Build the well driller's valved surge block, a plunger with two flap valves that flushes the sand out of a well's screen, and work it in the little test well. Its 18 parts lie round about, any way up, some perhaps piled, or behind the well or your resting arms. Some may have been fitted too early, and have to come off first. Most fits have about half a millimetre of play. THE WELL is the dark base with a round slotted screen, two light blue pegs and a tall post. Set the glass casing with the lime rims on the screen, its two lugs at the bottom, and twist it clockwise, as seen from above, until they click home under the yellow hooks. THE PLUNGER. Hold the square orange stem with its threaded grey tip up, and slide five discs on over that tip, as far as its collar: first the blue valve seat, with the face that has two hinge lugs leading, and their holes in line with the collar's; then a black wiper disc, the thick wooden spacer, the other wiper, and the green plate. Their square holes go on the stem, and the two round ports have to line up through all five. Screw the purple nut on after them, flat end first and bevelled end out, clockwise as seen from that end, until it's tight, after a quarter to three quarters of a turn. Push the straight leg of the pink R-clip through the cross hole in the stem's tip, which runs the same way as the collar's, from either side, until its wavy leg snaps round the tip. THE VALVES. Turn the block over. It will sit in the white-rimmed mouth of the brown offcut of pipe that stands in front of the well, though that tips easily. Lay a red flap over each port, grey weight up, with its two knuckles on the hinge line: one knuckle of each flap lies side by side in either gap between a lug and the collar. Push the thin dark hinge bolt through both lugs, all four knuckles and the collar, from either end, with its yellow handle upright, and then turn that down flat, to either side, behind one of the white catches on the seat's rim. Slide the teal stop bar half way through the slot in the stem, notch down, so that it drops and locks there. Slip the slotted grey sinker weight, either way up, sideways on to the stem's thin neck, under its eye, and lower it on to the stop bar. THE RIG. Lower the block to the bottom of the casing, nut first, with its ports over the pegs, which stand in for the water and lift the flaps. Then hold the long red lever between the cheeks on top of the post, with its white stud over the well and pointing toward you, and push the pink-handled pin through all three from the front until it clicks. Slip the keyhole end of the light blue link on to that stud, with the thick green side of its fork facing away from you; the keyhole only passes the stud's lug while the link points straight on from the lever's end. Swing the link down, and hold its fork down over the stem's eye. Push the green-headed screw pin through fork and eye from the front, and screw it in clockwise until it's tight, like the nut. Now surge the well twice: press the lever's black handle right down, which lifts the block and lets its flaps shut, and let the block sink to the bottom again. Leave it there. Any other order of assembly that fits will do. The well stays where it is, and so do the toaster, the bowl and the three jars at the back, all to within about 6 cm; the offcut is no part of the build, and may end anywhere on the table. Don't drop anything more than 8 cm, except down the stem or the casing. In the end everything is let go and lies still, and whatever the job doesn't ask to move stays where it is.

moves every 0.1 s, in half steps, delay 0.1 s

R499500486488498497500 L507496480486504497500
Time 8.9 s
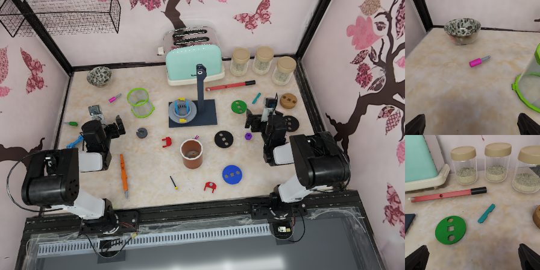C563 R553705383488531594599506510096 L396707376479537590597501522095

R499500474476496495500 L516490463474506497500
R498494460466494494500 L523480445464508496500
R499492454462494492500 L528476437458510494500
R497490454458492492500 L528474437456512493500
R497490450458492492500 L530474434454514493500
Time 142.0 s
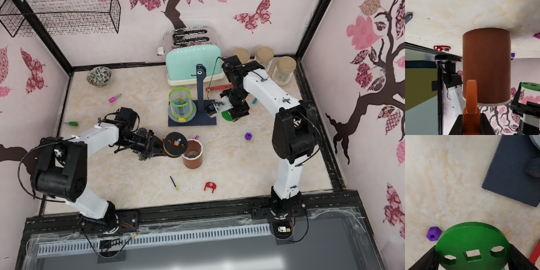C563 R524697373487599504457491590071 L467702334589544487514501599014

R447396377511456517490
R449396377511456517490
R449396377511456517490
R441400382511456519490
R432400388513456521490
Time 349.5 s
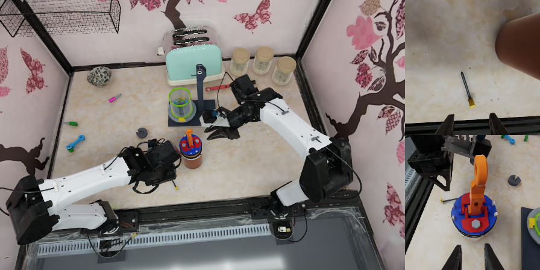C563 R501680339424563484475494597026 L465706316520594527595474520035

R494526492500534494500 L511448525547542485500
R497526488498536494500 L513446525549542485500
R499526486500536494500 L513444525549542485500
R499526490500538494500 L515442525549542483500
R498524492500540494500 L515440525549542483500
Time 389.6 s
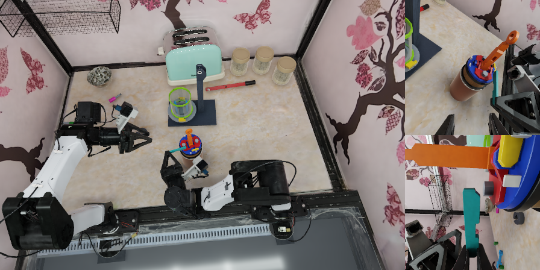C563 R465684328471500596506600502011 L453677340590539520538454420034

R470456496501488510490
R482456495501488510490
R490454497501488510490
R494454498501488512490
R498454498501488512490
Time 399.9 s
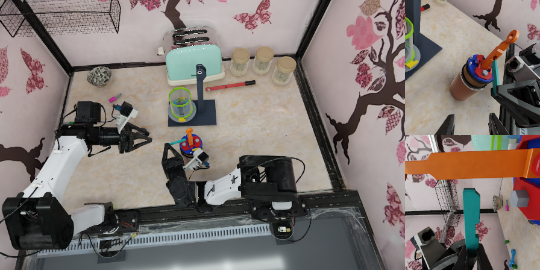C563 R467678332468497595499600502011 L453677340590539520538454420034

R510504505502504496490
R510504505502504496490
R508506504
R506506502
R504504500
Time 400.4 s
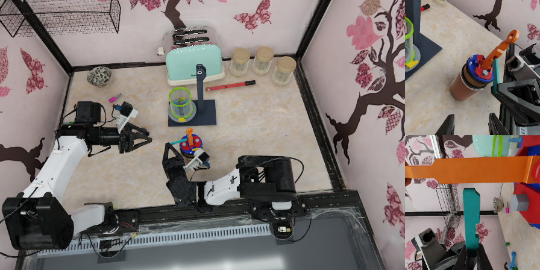C563 R468678332469497595500600503011 L453677340590539520538454420034

hold
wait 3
R494500500
R488500499
R484500499
R490496501
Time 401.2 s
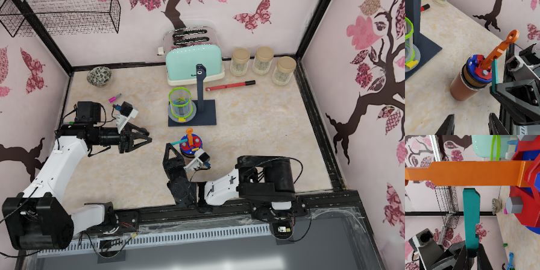C563 R468680332470497595501600503011 L453677340590539520538454420034

R498490502
R504488504
R502488502
R502490500
R502488500
R502488500
R502488500
R500488500
R502488500
R502488500
R502488500
R500492502
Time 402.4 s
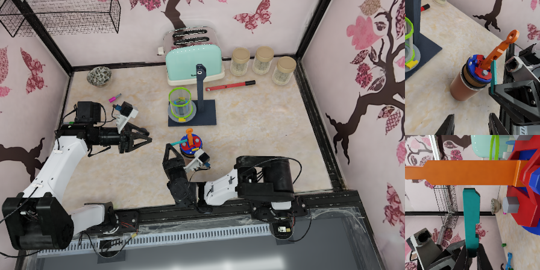C563 R468680332470497595501600503011 L453677340590539520538454420034

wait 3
R494500500
R488498499
R486498499
R492498500
R500500502
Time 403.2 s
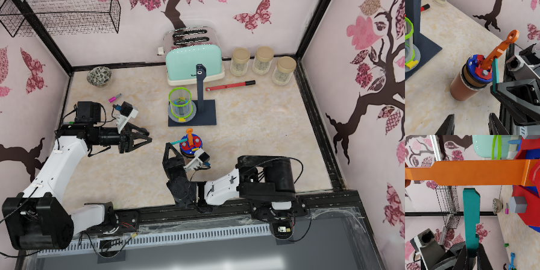C563 R468678332470497595500600504011 L453677340590539520538454420034

R504504502
R504504502
R502504502
hold
hold
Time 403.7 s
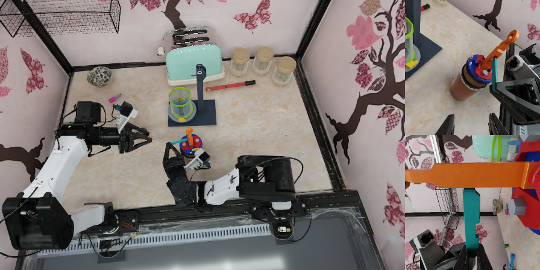C563 R468679333470497595500600503011 L453677340590539520538454420034

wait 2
R504500500
R506500500
R510500503
R510498503
R514500505
R518500505
R516500505
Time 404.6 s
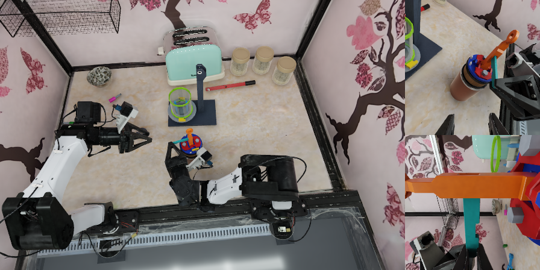C563 R470679333469497595501600504011 L453677340590539520538454420034

R512500505
R508500504
R506502504
R506502504
R506502504
R506502504
R506502502
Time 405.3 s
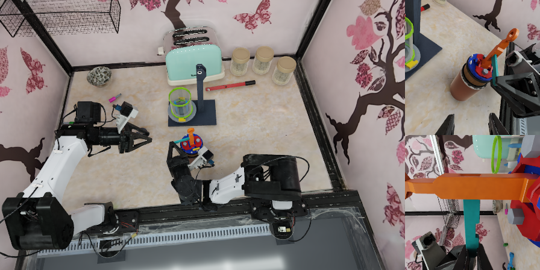C563 R471678334468497595500600504011 L453677340590539520538454420034

R504502502
R504504500
R504502500
R504504500
R502504500
hold
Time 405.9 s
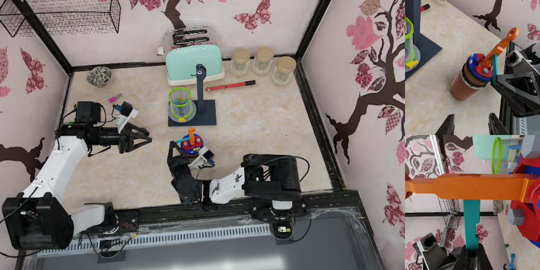C563 R471678334469497595500600504011 L453677340590539520538454420034

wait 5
R488502495
R480502493
R478502493
R471502490
R469502490
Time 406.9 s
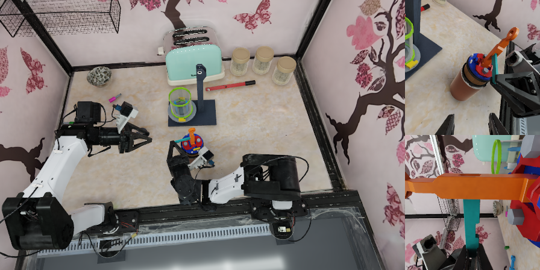C563 R471678334471497596500600503011 L453677340590539520538454420034

R467502490
R467500488
R469500488
R475498489500494502490
R482496491500494502490
